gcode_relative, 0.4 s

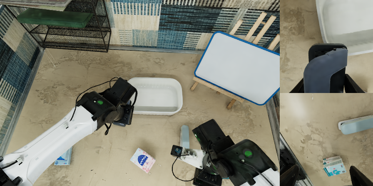R 195 -198 134, 1 1 -100, 96 -26 1, 91. L 360 91 110, 30 -7 -95, -15 -99 3, 56. Camera 145 -3 762, 42 4 -91, 8 -100 -1

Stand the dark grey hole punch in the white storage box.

T1 G91 G1 X0.0 Y0.0 Z0.0 A0.0 B0.0 C0.0 S92.3
T2 G91 G1 X39.7 Y-31.9 Z6.3 A-0.6 B-0.9 C4.2 S14.7
